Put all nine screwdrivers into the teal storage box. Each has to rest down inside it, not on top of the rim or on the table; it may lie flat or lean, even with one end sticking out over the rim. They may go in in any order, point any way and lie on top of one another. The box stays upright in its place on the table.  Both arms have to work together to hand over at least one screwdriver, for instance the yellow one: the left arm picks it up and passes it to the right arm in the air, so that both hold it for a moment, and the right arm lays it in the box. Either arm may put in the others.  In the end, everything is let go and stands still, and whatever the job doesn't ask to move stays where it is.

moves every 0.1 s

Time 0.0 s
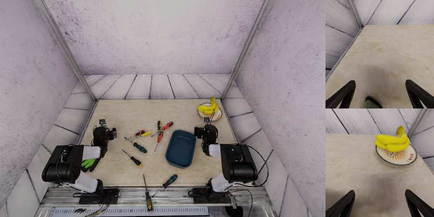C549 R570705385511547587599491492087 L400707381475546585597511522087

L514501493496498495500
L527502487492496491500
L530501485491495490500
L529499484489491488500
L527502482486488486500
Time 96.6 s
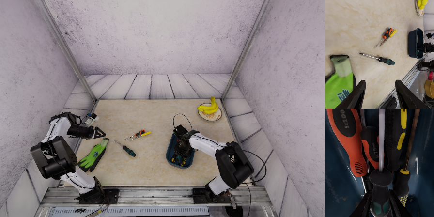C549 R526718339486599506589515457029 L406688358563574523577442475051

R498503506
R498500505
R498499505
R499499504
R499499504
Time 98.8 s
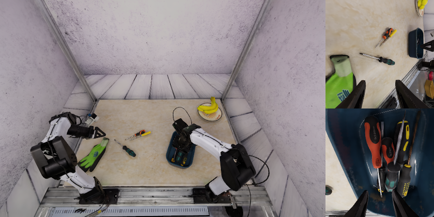C549 R522704344482598510589520459041 L406688358563574523577442475051

R468462491503481499500
R474481488501482497500
R470493492502481496500
R466500497505479497500
R472500500505482498500
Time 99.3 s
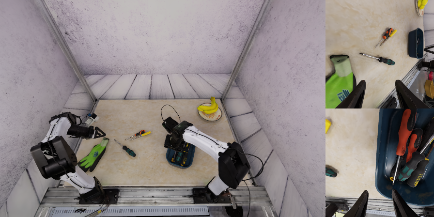C549 R510698341481598508595520478041 L406688358563574523577442475051

R469500503508481499506
R465499507510479500506
R455500508512475500506
R452501508512473500500
R453501509513473500505
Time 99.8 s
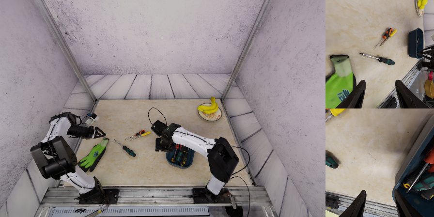C549 R497702340480598508598519504048 L406688358563574523577442475051

R454500510514473500500
R454501509514473500505
R453501509514473500500
R453501509514473500500
R452501508514472500500
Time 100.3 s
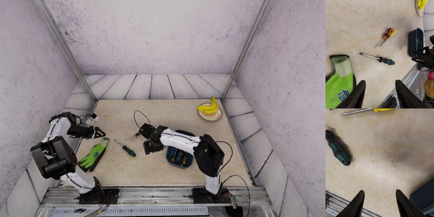C549 R481705342478597512592517536054 L406688358563574523577442475051

R450501507514472500500
R449501507515472500500
R463499506512480500500
R463499506512481500500
R463498506511482500500
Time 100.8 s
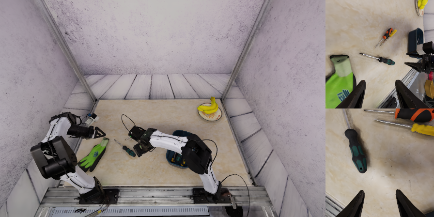C549 R465708343474595516577511563054 L406688358563574523577442475051

R462498506511482500500
R465500503509484499500
R471500502508486499500
R474499502508489499500
R480499501507490499500
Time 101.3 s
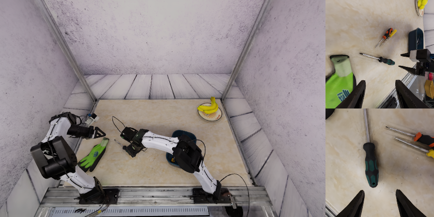C549 R453710345471594518566506574054 L406688358563574523577442475051

R483498500506492499500
R484498500505493499500
R485498500505493499500
R485498499505493499500
R486499498504493499500
